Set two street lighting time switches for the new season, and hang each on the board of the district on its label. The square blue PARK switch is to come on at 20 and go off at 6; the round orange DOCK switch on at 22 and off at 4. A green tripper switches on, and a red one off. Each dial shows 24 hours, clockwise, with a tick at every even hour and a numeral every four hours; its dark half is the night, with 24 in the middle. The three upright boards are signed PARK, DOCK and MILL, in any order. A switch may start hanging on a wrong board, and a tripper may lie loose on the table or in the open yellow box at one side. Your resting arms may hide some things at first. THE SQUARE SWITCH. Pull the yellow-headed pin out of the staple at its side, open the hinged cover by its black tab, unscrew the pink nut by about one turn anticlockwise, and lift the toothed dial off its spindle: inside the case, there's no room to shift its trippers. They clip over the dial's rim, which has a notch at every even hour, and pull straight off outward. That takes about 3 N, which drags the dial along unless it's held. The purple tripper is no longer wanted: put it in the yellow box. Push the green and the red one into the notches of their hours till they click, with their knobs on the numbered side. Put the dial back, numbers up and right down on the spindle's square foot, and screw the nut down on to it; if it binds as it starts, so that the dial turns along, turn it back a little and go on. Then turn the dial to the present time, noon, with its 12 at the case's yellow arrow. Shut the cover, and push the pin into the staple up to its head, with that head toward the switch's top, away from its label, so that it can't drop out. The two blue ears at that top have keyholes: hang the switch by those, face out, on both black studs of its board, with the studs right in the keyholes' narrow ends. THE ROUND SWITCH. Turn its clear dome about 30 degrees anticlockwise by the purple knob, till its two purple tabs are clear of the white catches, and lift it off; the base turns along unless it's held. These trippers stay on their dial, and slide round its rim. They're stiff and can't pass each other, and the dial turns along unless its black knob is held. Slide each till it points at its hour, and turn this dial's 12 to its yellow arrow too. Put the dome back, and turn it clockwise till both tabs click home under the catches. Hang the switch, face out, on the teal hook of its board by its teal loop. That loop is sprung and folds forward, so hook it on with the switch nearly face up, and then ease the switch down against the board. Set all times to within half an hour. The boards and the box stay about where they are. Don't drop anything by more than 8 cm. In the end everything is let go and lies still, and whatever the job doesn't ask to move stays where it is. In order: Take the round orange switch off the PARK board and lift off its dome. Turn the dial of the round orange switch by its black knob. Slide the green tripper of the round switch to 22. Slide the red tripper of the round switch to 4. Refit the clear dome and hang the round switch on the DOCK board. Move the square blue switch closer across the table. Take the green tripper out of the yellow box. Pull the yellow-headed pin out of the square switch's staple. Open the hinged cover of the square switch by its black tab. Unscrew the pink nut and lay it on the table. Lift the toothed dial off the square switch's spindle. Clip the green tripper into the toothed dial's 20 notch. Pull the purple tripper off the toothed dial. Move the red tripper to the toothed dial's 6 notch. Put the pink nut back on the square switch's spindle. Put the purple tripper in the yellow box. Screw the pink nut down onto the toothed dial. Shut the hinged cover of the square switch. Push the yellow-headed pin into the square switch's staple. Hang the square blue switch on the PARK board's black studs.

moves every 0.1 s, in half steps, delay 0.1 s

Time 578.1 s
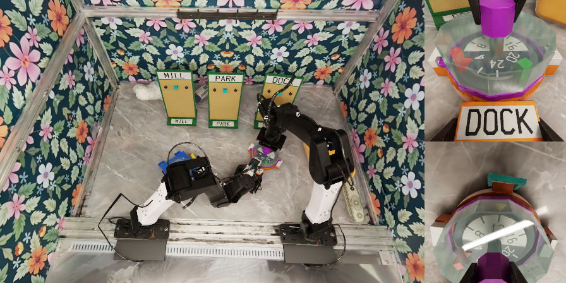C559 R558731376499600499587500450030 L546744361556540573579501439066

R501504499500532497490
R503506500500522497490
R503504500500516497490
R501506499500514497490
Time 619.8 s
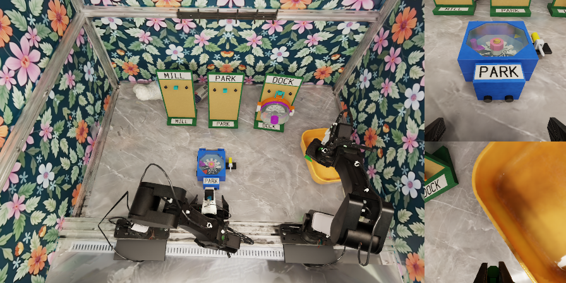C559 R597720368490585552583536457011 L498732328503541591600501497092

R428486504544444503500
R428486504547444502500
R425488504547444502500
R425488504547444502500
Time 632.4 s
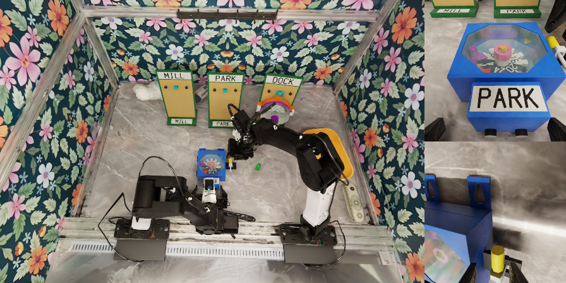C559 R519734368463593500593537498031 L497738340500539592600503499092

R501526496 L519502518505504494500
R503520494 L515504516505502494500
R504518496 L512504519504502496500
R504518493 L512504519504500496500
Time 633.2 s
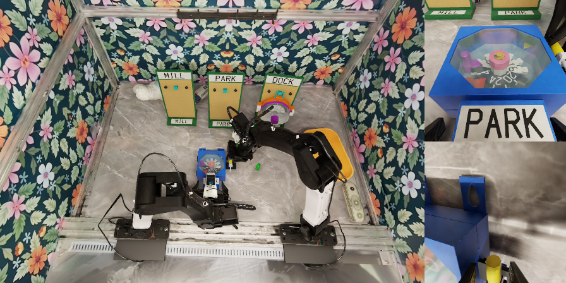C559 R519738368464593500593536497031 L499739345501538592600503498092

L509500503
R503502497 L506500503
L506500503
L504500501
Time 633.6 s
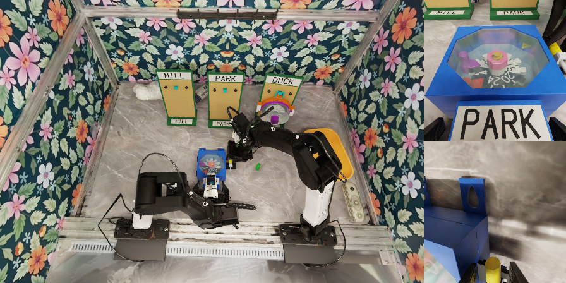C559 R519738368464593500593536497031 L499739346501538592600503498092

hold
hold
hold
hold
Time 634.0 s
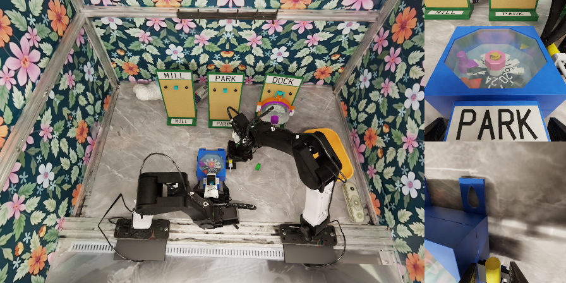C559 R519738368464593500593536497031 L500740346502537593600501498092

hold
hold
R500500500500500500475 L500500500500500500460
R500500500499500501475 L500502500500500500460
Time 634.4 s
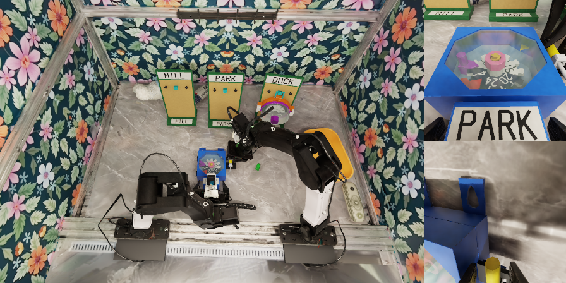C559 R519738368464593500593536497025 L500739346502537593600501498083

R499500501500500500488 L500502500500500500460
R499500501500500500494 L500502500500500500460
R499500501500500500494 L500502500500500500460
R499498501500500500494 L500502500500500500460
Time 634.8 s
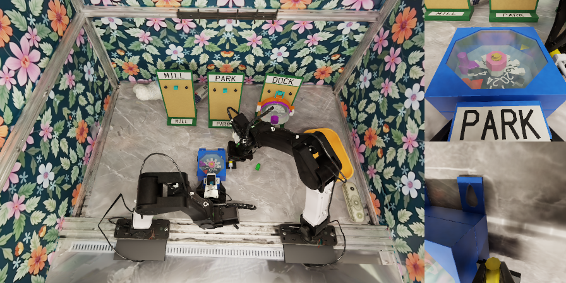C559 R519738368464593500593536497013 L500739346502537593600501498066

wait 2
R499504513504500501490
R500508524508500500490
R499508537508500500490
R499508545507498501490
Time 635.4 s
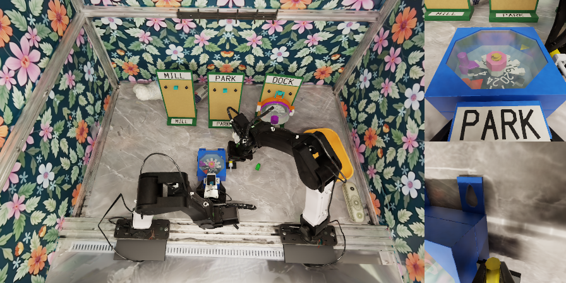C559 R519738368464593500593536497013 L500739346502537593600501498066

R498506552507498501490
R497506557509500503490
R496504554510500501490
R496504543511498502490
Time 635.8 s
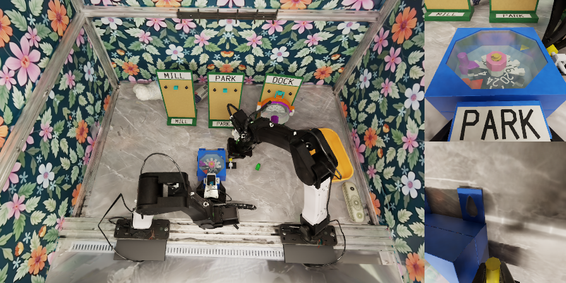C559 R519738372464593498593536497013 L500739346501536593600501498066

R496502540511498502490
R495502541511498502490
R496500545511498502490
R495500547511498502490
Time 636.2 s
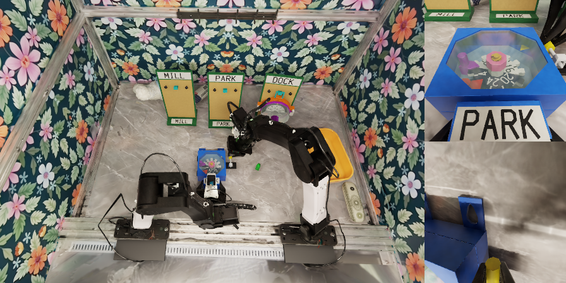C559 R519739374464593497593536497013 L500739346501536593600501498066

R496500543511498502490
R496500537511500502490
R496500531511500502490
R495500528511500502490
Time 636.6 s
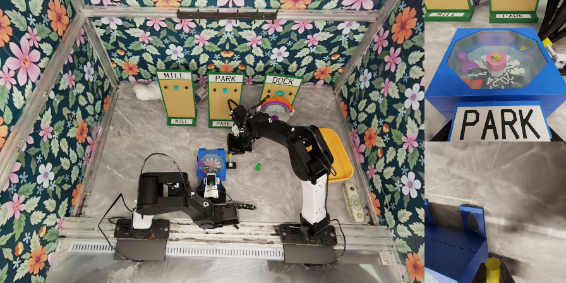C559 R519739376464593498593536497013 L500739346501536593600501498066

R495500528511500502490
R495500528511500502490
R495500526510498501490
R496496513
R499496507
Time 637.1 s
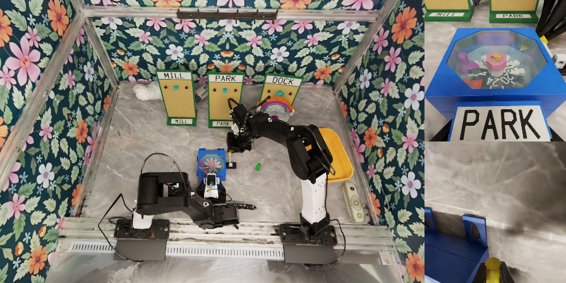C559 R519739380463593501593537498013 L500739346501536593600501498066

R501496499
R501494493
R501492493
R501492493
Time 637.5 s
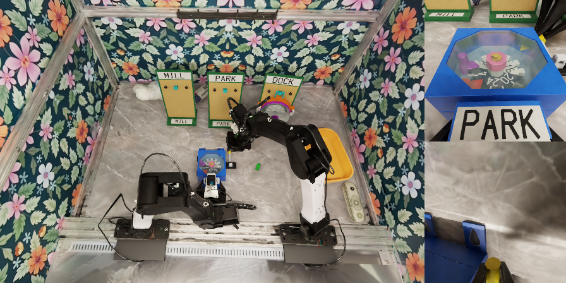C559 R519740381464593503593536500013 L500739346501536593600501498066

R500494494
R500494494
R498494496
R497494497
R499494499
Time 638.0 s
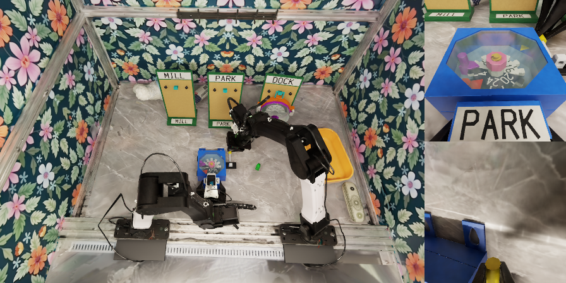C559 R519740381465594502594535499013 L500739346501536593600501498066

R497494500
R497494500
R497494500
R497494500
R497494500
R497494500
R497494500
R497496500
R517494502502502489490
R534492504505502474490
R553490505507504460490
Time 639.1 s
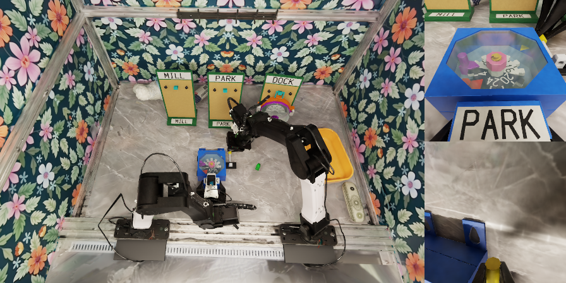C559 R519739380465594502594535499013 L500739346501536593600501498066

R565492509509504449490
R575498507509504443490
R577504503508504442490
R561510496505502453490
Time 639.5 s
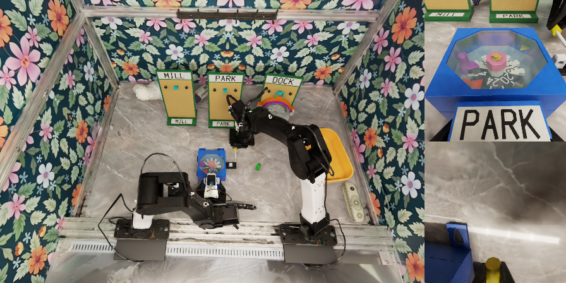C559 R526736383482598506598518498013 L500739346501536593600501498066

R548528492501502463490
R537540493500500473490
R527540495499500480490
R522548493498500482490
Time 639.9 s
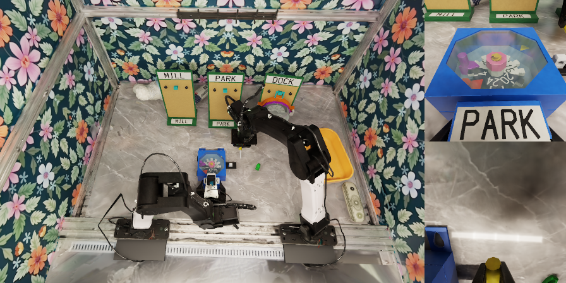C559 R530735383493599509600507498013 L500739346501536593600501498066

R518552492497500483490
R518556492498500485490
R517560491495500485490
R518562489495500485490
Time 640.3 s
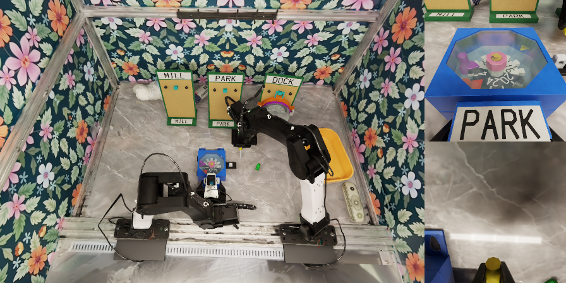C559 R531737383494599509600506498013 L500739346501536593600501498066

R515560492497500486490
R517556491497500486490
R517550491497500486490
R517546491497500486490
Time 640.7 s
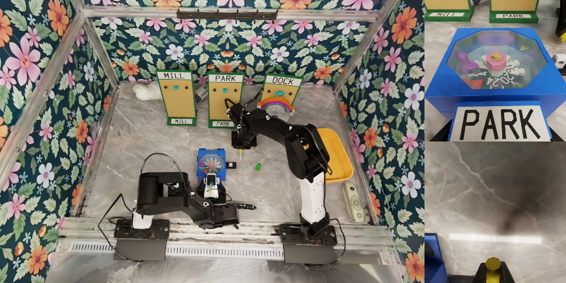C559 R531740383494599509600506498013 L500739346501536593600501498066

R517544491497500486490
R518542489495500485490
R518542489495500485490
R519542488495500485490
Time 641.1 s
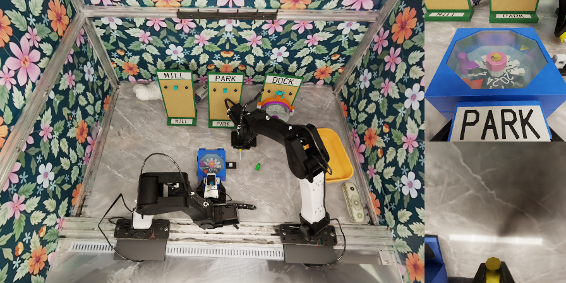C559 R531740384494599510600506498013 L500739346501536593600501498066

R517536488495500487490
R511520494498500490490
R504506501
hold
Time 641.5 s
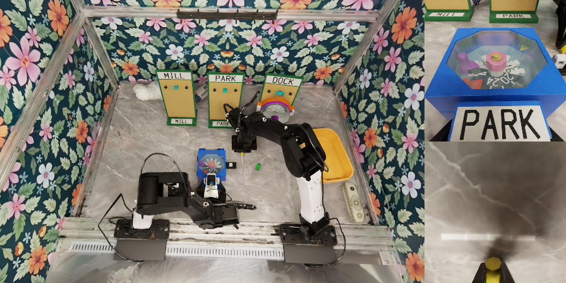C559 R533745382500600507600500498013 L500739346501536593600501498066

hold
hold
hold
R497498500500500503522
R497498500500500503522
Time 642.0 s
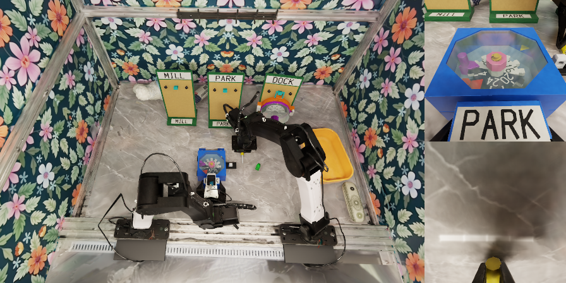C559 R533745382501600508600499498015 L500739346501536593600501498066

R497498500499500501517
hold
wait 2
R498468496
R498438493
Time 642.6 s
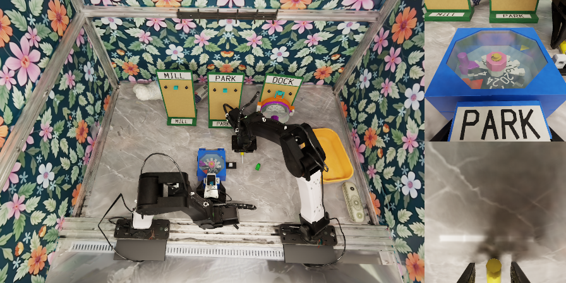C559 R533745382501600508600499498034 L500739346501536593600501498066

R500412492
R500394489
R499412480509486508500
R499436475513472515500
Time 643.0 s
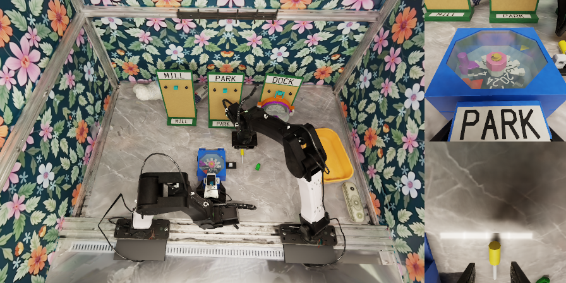C559 R533737382502600507600499498034 L500739346501536593600501498066

R500466470516460518500
R493484478519452520500
R488488489522448523500
R483482495526446524500
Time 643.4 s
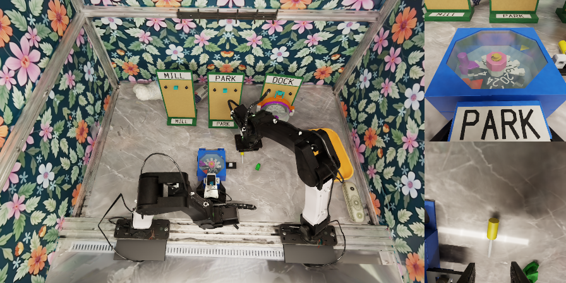C559 R535734376495599511599503514034 L500739346501536593600501498066

R482476499529446527507
R480474501531446529507
R482476502529446530508
R482478502529446530500
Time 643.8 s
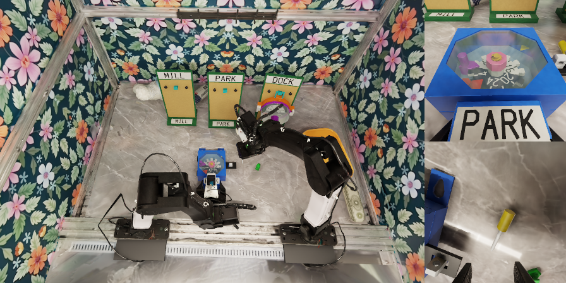C559 R534734372482597515592510539041 L500739346501536593600501498066

R482478499529444530506
R481476496531444529500
R480474495532442530506
R480474495532442530500
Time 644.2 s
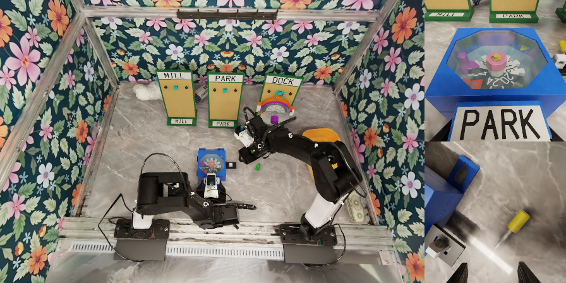C559 R534735370468593517578516560048 L500739346501536593600501498066

R480474495531442531506
R479474494531442531500
R478472491531442531500
R480472487531442531500
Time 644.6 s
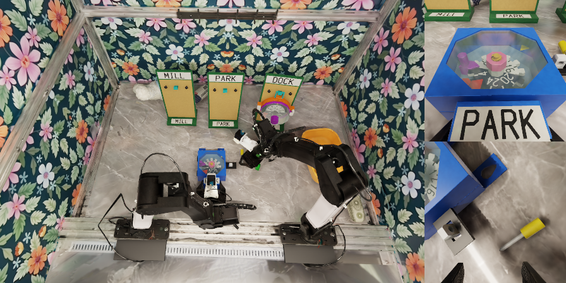C559 R533736368454588515559517579055 L500739346501536593600501498066

R481472485531442531500
R482472484531442531500
R482472481531444531500
R484474479529444530500
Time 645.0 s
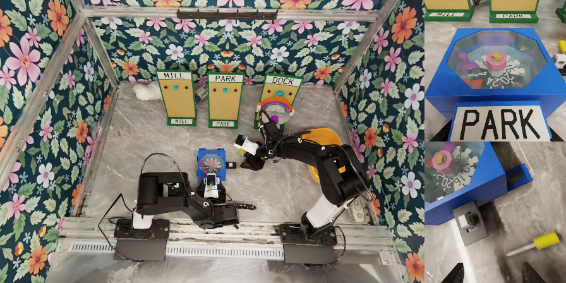C559 R532736365442581511537514592055 L500739346501536593600501498066

R485478484524456525500
R487480482522456526500
R489488476521454525500
R492492479515462522500
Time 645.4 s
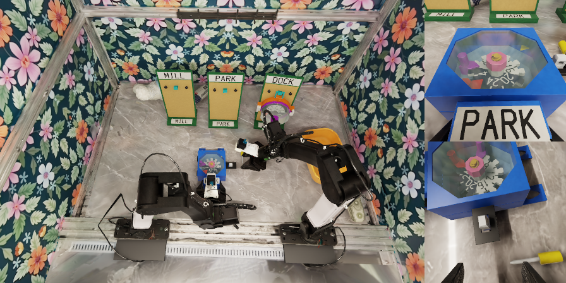C559 R531734364433574506516507599055 L500739346501536593600501498066

R492494482509474517500
R492492485505484513500
R494490489503490511500
R495492490502494510500
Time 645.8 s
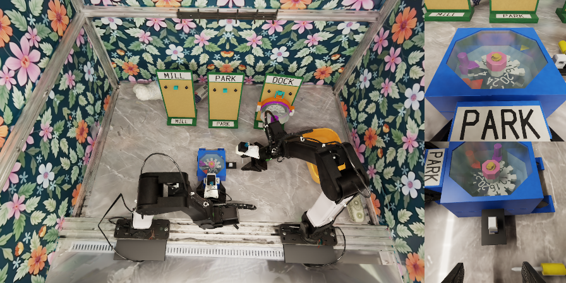C559 R531734363429571501504502600055 L500739346501536593600501498066

R495492490500494508500
R498494493499496507500
R500494494
R501496496
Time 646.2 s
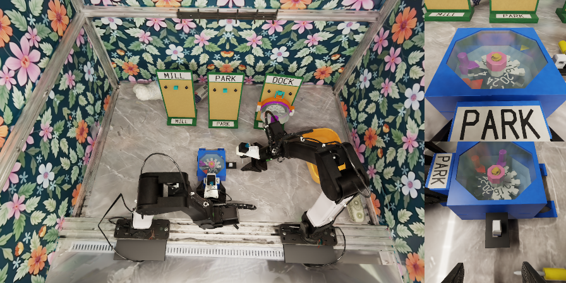C559 R530733362427568500502502600055 L500739346501536593600501498066

hold
hold
hold
hold
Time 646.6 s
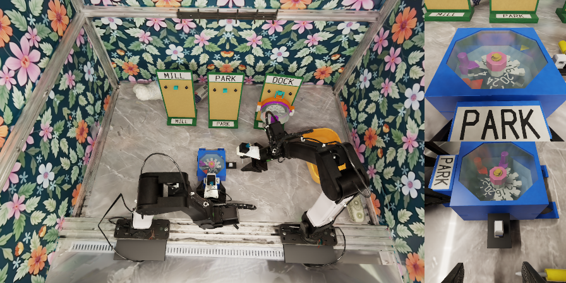C559 R530733361426568499501503600055 L500739346501536593600501498066

R486512506
R475524509
R474528511
R472534510
R475530509501502496500
R478528509
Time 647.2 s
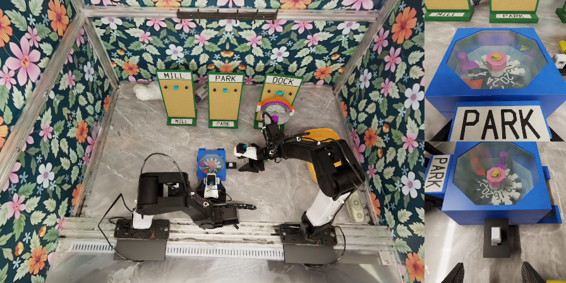C559 R527736362426567499501503600055 L500739346501536593600501498066

R481526509501504496500
R483526509501504496500
R485528508501504496500
R486528506501504493500
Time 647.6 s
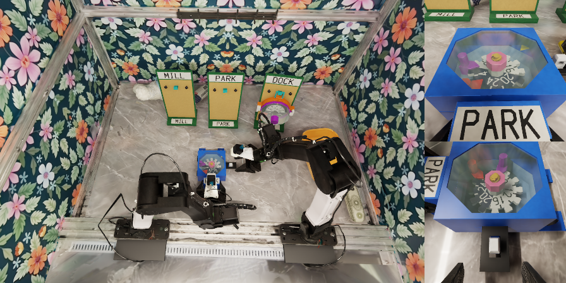C559 R524737363425566499500502600055 L500739346501536593600501498066

R486528506501504493500
R489524506501504493500
R493520507500504494500
R496518507500504494500
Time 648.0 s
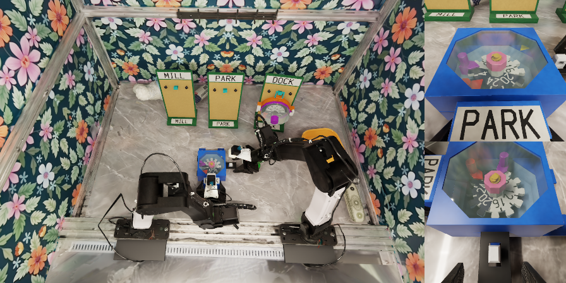C559 R522739363425566499500502600055 L500739346501536593600501498066

R497516506500504494500
R497516506501504496500
R497514506501504496500
R499514504501504496500
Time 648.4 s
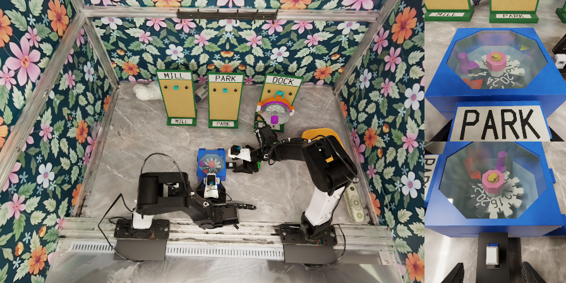C559 R522740363425567500501502600055 L500739346501536593600501498066

R500510503
R501506501
hold
hold
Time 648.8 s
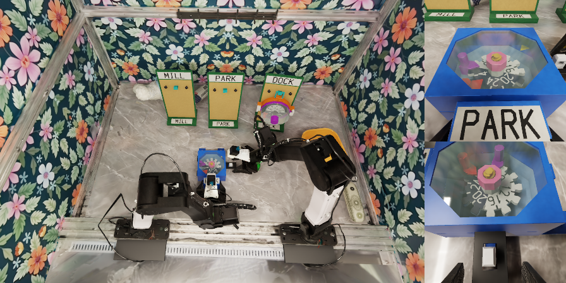C559 R522741364427568501502501600055 L500739346501536593600501498066

hold
hold
R499500499499498499472
R499498499500498500472
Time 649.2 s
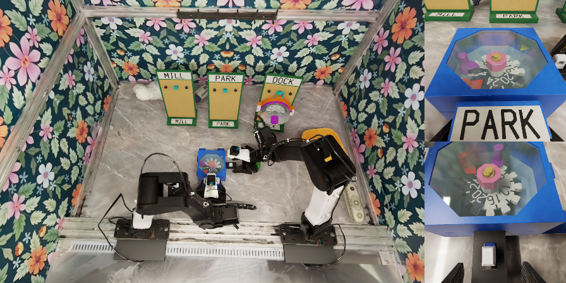C559 R522741364427568501503501600049 L500739346501536593600501498066

R499498499500498500485
R500498503
R500498503
R500498503
R500498503
R500498503
R497474503501500499500
R494450503
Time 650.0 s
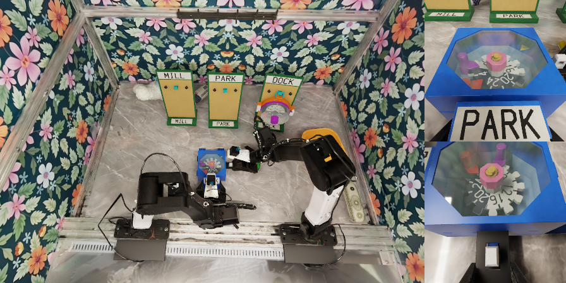C559 R522742363427568500502502600030 L500739346501536593600501498066

R489428503501500496500
R483408503
R475398504500502500500
R466394504500502503500
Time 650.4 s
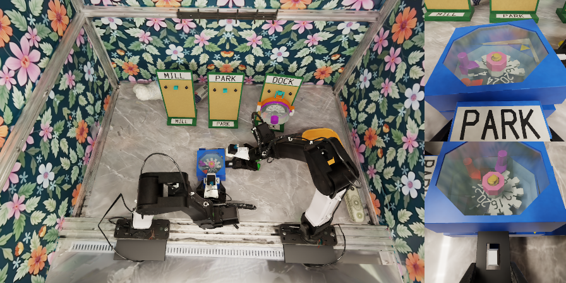C559 R522736363431573499501502600030 L500739346501536593600501498066

R458396504
R449396505502504507500
R441396505502504507500
R432396505502504510500
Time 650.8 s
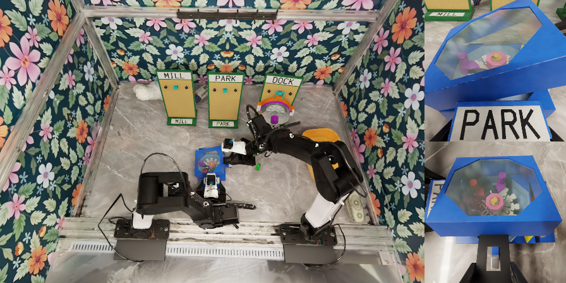C559 R518726363435576499501503600030 L499739346501536593600501498066

R424400506502504510500
R422408504503504511500
R421420506502502510500
R424436506500504506500
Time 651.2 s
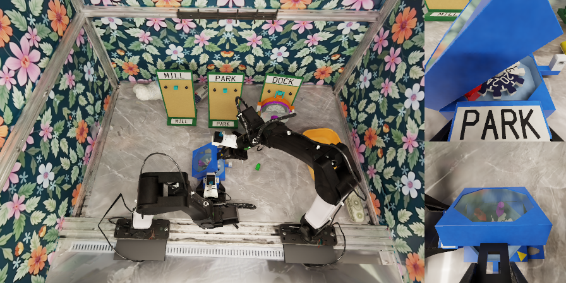C559 R508714363435576500500501600030 L499739346501536593600501499066

R427450506497506503500
R427458508497506500500
R421466509
R418472509499504501500
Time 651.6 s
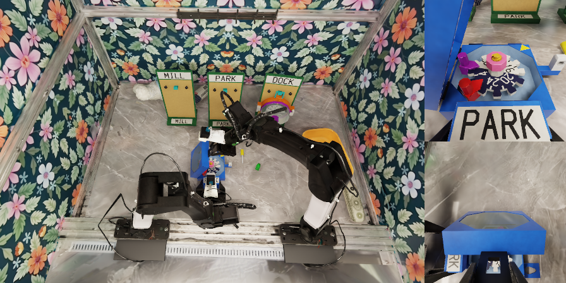C559 R498707363436577499500501600030 L499739346501536593600501499066

R418480509501506501500
R420488510500506500500
R420496510
R421504512499506499500
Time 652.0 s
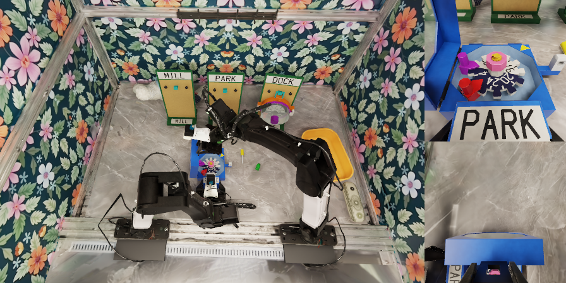C559 R485705363437578499499501600030 L499739346501536593600501499066

R447504511499506499500
R454510512499506499500
R461512513499508499500
R457514512499508499500
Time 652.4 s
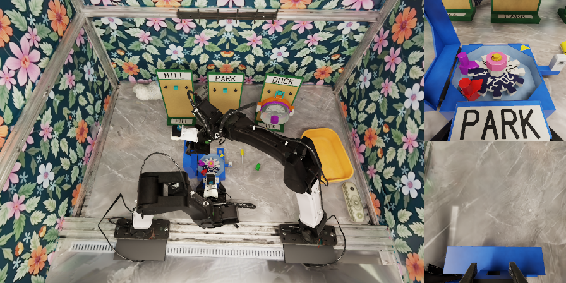C559 R476705363438579499499501600030 L499739346501536593600501499066

R465512511500506500500
R472512512500506500500
R476512514499506499500
R475514512499506499500
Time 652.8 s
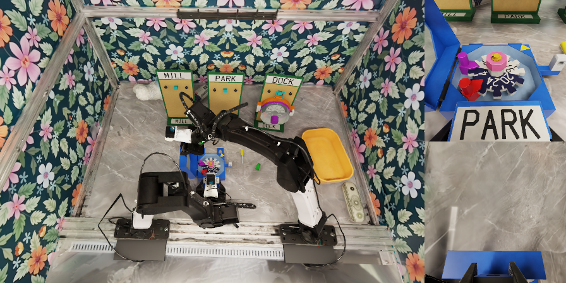C559 R471706363439579499499500600030 L499739346501536593600501499066

R475514512500508500500
R479514514499508501500
R479514514499506501500
R476516514500506500500
